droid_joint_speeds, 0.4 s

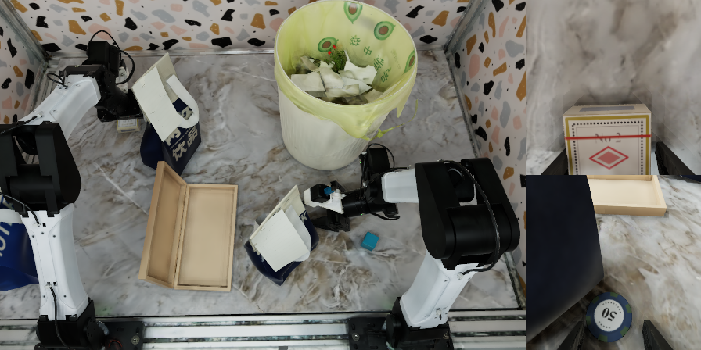R joints 4 111 42 -16 -59 -83, 262 -139 12, -2 86 -50, 100 2 0, 49. L joints -1 140 114 -46 -2 -6, 544 302 15, 31 2 -95, 9 -100 1, 64. Camera -21 -40 843, 42 0 -91, -2 -100 -1

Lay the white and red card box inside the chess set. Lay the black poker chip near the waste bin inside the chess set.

[0.00, 0.00, 0.00, 0.01, 0.00, 0.00, 0.48, 0.00, 0.00, 0.01, -0.01, -0.01, 0.00, 0.52]
